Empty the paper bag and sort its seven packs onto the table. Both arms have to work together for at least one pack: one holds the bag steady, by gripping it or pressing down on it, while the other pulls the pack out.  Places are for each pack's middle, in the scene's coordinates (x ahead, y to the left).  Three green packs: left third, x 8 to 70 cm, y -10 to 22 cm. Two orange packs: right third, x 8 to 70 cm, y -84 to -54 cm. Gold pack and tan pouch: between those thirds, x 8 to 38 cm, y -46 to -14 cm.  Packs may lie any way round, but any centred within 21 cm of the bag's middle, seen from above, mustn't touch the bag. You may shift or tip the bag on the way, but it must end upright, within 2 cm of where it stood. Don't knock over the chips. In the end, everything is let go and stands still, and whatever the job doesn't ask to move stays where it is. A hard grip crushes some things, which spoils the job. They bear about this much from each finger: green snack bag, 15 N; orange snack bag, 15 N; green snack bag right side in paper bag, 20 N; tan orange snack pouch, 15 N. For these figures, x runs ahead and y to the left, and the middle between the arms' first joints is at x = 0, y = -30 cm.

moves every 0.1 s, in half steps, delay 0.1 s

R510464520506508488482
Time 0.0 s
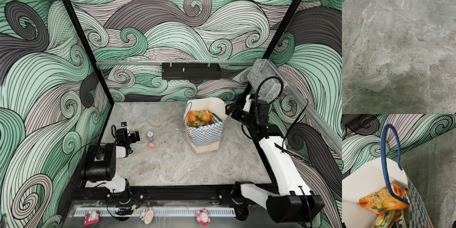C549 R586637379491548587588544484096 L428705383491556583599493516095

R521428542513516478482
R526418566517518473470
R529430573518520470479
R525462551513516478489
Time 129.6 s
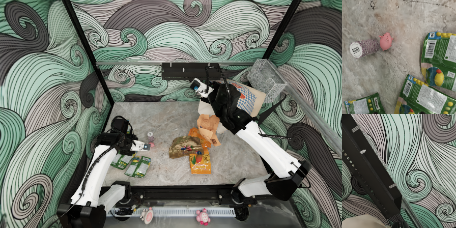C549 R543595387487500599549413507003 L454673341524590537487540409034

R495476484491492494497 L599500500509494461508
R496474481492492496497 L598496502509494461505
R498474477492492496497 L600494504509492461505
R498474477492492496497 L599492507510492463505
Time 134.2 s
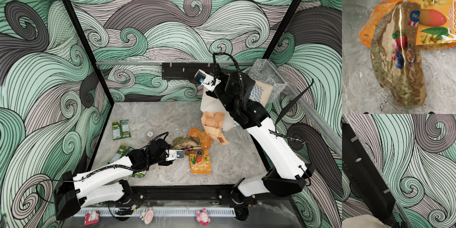C549 R543583381481503598547413512003 L503677336557566549511553416049

hold
L511508519486500508500
L519514536472500516500
L525512548461500521496
L527506550457500522500
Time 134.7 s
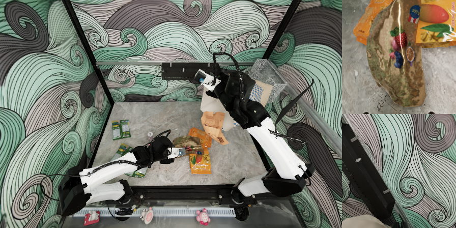C549 R543583381481503598547413512003 L505680340552573545510547412049

L522508536454504521495
L518514529449506522500
L510526520446506524500
L504530512444506528500
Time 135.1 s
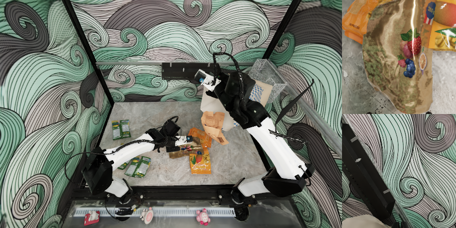C549 R543582381481503598547413512003 L512681351543585530509529405045

L503542508449506525500
L501548504457506522500
L492544496465506516500
L489540488474506512500
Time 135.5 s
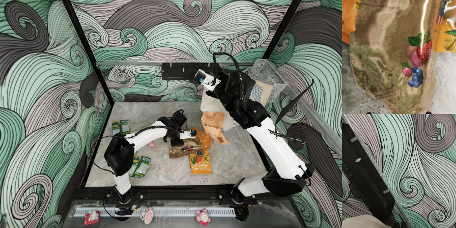C549 R543582381481503598547413512003 L515689357533593512507511401045

L491530487482506506500
L495526489485506503500
L494528492487506502500
L495528494487504502500
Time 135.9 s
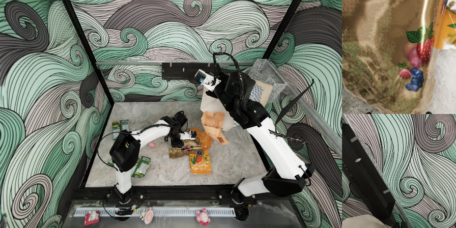C549 R543582381481503598547413512003 L515694357530595507506505400045

L494524495488504501500
L494524492488504501500
L493524490488504501500
L492528489487504502500
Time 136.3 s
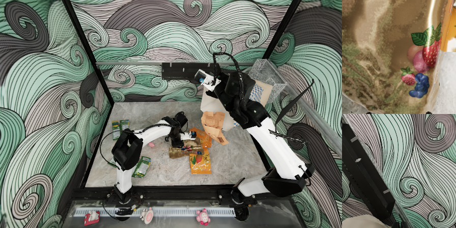C549 R543582381481503598547413512003 L515696358530595506506504400045

L491526487488504504500
L488520487488504504500
L488516487490504503500
L487512485490504503500
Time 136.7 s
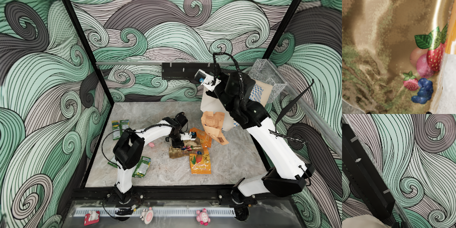C549 R543582381481503598547413512003 L516698359530595505506504400045

L487512485490504503500
L487512485488504504500
L488510484490502503500
L489510485490502503500
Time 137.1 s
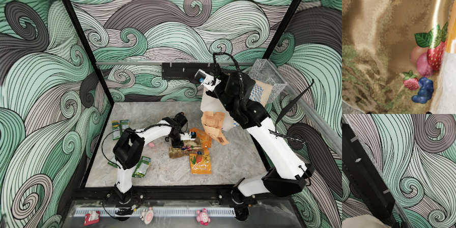C549 R543582381481503598547413512003 L515699359530595504505502400045

L493504488494502502500
L497502492
L498502497
hold
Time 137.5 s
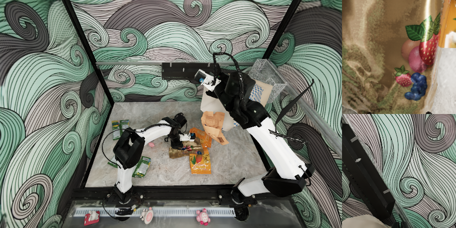C549 R543582381481503598547413512003 L514700357529596501504499400045

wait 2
L500506500
L500512500
L501514502
L504514505
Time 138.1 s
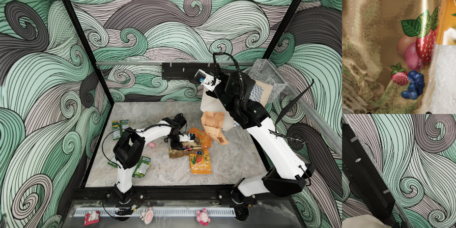C549 R543582381481503598547413512003 L514701356528596499504498400045

L506514508
L507512510
L510512510
L510514510
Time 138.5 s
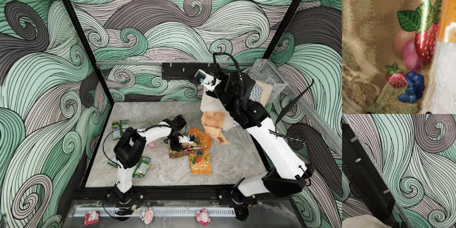C549 R543582381481503598547413512003 L513703356528596498504497400045

L510512510
L507512510
L508512511
L507512510
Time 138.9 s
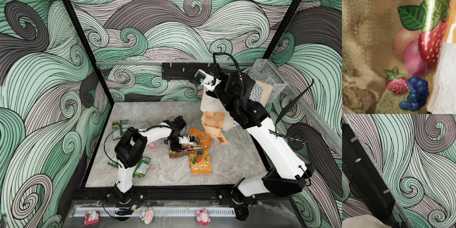C549 R543582381481503598547413512003 L513706356528596498504497400045

L507514510
L507514510
L508512511
L510512510
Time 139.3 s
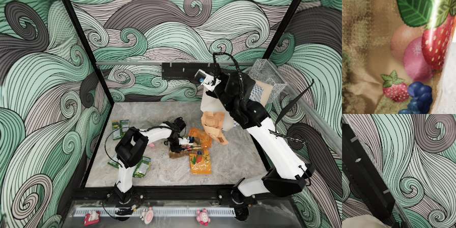C549 R543582381481503598547413512003 L513709355528596498504497400045

L508514511
L509512513505500496500
L509514513505500496500
L511514515506500495500
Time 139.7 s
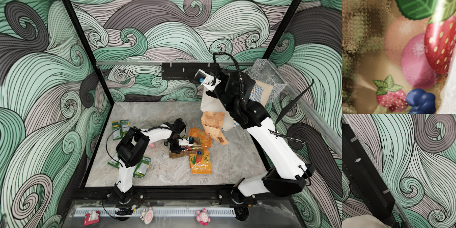C549 R543582381481503598547413512003 L513711355527596498504496400044

L511512515506500495500
L511512515506500495500
L511512515506500495500
L512512516506498495500
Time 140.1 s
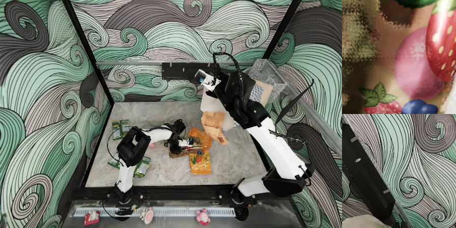C549 R543582381481503598547413512003 L513713355527596497504496400044

L500500500500500500500
L500500500
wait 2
L486500498
L474504494
L460506492502500499500
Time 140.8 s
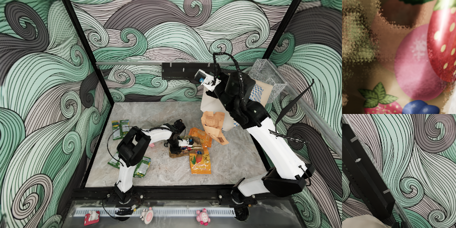C549 R543582381481503598547413512003 L512714355527596497504496400044

L455504489
L461488494506502495500
L466480500510502493500
L465482503510502493500
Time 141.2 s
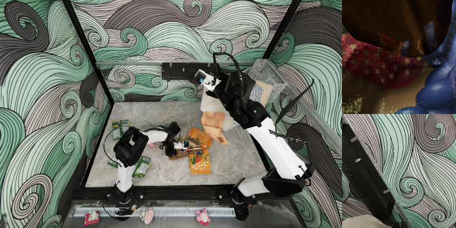C549 R543582381481503598547413512003 L505718352526596494504493400044

L462488503509500496500
L460490502510500497500
L456494500509500499500
L456496500507500500500
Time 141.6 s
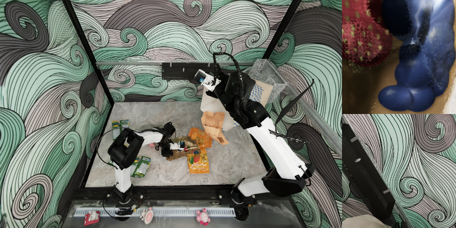C549 R543582381481503598547413512003 L499717351529596496504495400044

L460498499507500500500
L467498499507500500500
L478498501506500501500
L478498501
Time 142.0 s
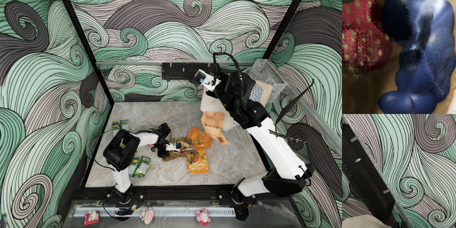C549 R543582381481503598547413512003 L494718350530595497503496400044

L476502500
L470502500
L466504498504496505500
L465506496502496506500
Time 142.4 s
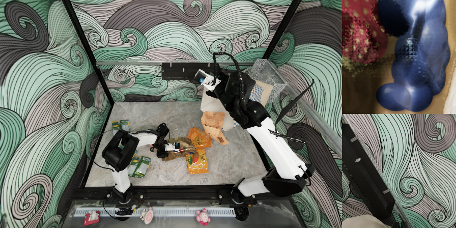C549 R543582381481503598547413512003 L493718351533595498502497400044

L469506495502496506500
L472506496500496507500
L476506495500496510500
L476508495500496510500
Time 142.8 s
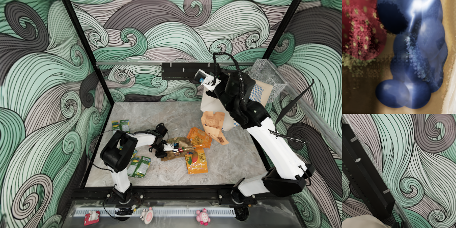C549 R543582381481503598547413512003 L492718351534594499502498400044

L500500500500500500500
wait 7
L487502489
L476506478
L465510466
L455512459
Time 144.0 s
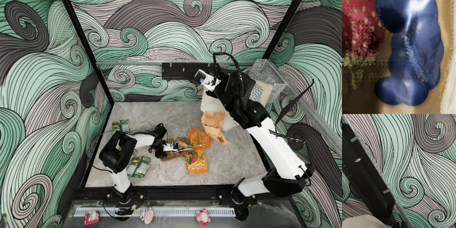C549 R543582381481503598547413512003 L491718350536593501502500400044

L453516453
L454514454498504507500
L457518455496504508500
L461518457494504509500
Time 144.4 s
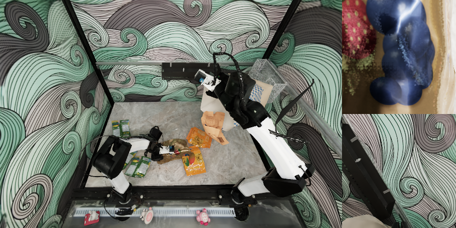C549 R543582381481503598547413512003 L486718346538592503504501400044

L464520457494504509500
L464522457493504510500
L464524457491504511500
L464526457491504514500
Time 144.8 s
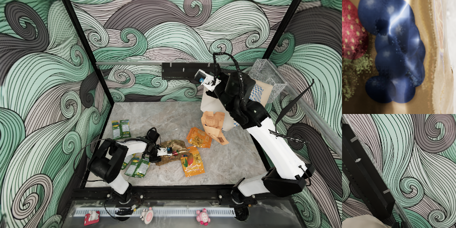C549 R543582381481503598547413512003 L484718344540591504504503400044

L463526456491504514500
L460528452489504515500
L461528454489504515500
L465530459487504517500
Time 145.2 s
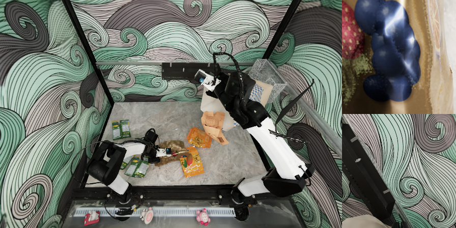C549 R543582381481503598547413512003 L483718343541591506504505400044

L466530460487504517500
L466532460486502518500
L500500500500500500500
hold
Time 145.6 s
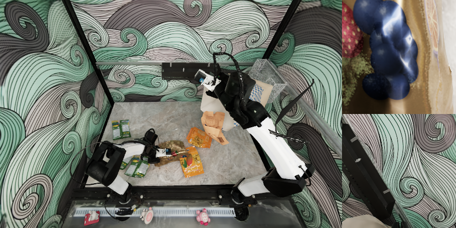C549 R543582381481503598547413512003 L483718342542591506503505400044

hold
L498502497
L498502497
L498502497
L498502497
L498502497
L498502497
L498502497
L498502497
L498502497
L498502497
L500456497
L503412498499498498500
L520372497502496493500
L544348505508492484500
L570378501507488480493
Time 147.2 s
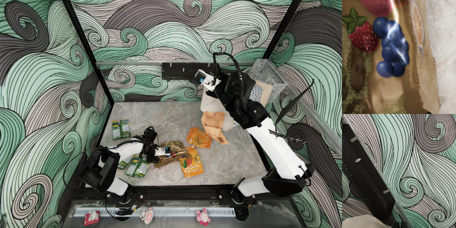C549 R543582381481503598547413512003 L482708340540592503505502400044

L587418491502486479493
L596446489500482476500
L604452501503480473500
L613452516510478470500
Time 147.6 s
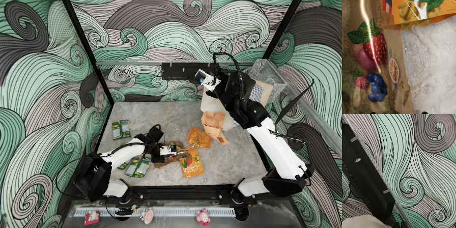C549 R543582381481503598547413512003 L492699335543590502508498400038

L622450525514478468500
L598452532515480469500
L603450536515480467493
L614450533517480465493
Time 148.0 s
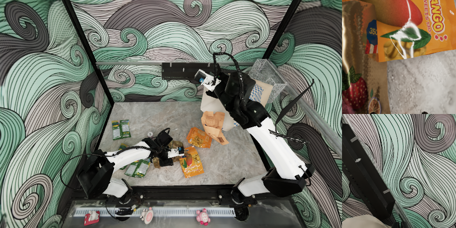C549 R543582381481503598547413512003 L502699332546589503515496401036

L630454526517480463500
L610450529516484464500
L609454534517484463500
L611458533517486465500
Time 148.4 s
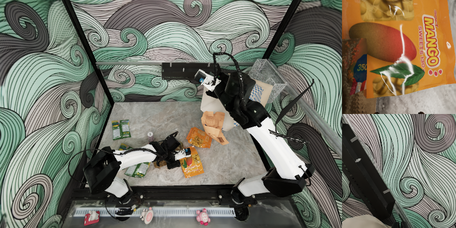C549 R543582381481503598547413512003 L513701330549587507521496402031

L616464530518490467500
L600456529516492468500
L591452533517492465500
L586450534515492467500
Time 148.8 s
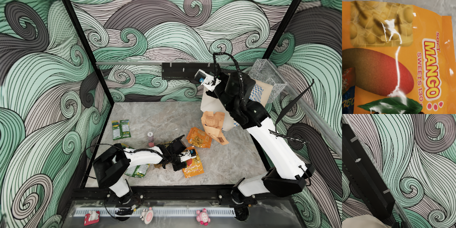C549 R543582381481503598547413512003 L521705330550586510525496403031

L587456528516496468500
L583456526515496469500
L578452525515498469500
L575450525515498469500
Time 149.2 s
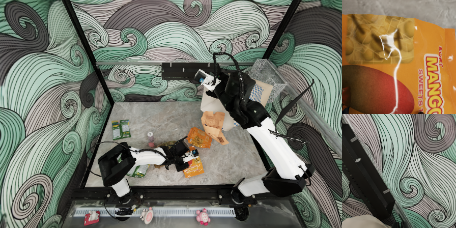C549 R543582381481503598547413512003 L525707330552585512527497404031

L574454523513498471500
L573458521513498471500
L571462520512500472500
L565460517511500475500
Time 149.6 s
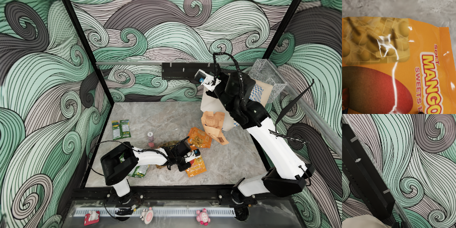C549 R543582381481503598547413512003 L528707331554583514529498404031

L556460516510500476500
L551460515509500479500
L549460513509502479500
L549460513509502479500
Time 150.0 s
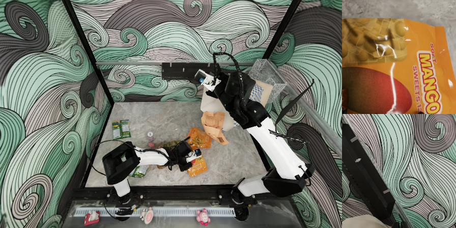C549 R543582381481503598547413512003 L530708331555582515529498404031

L548460515509502479500
L545460514509502479500
L538462512509502481500
L530468510507500482500
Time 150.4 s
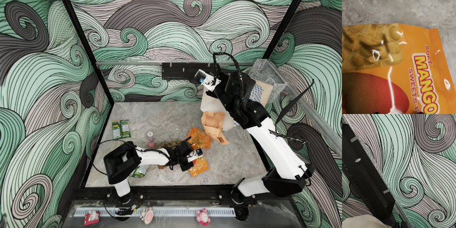C549 R543582381481503598547413512003 L533706332557580516529498404031

L520476507503500488500
L509486506502500493500
L504492502
L500494500
